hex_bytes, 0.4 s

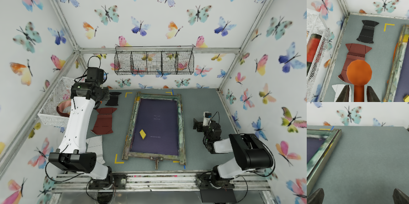R 336 779 474, -4 33 94, 100 0 4, 94. L -288 521 471, -28 76 59, 95 16 26, 26. Camera 870, 0 78 63, 100 0 0

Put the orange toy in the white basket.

80080080080080080000096E3A48808198DB8ABFFF
